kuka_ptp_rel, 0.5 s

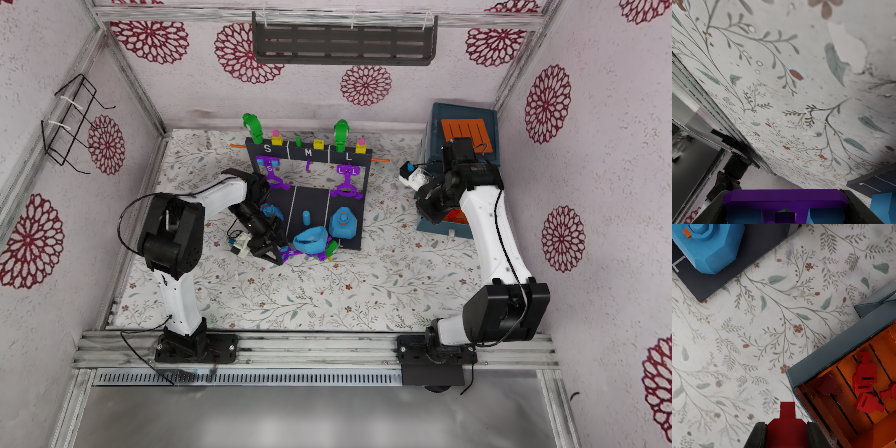R joints 2 83 81 -70 -10 -44, 305 -265 218, 29 17 -94, 72 -68 10, 23. L joints -20 115 77 -72 42 -103, 239 102 85, -45 -54 -71, 88 -14 -46, 64. Camera -150 -33 972, 48 -1 -88, 0 -100 2

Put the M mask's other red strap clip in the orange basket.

R: PTP_REL {A1 -11.29, A2 14.46, A3 7.18, A4 4.80, A5 -0.55, A6 -11.97}
R: GRIP(0.0)
L: GRIP(22.5)
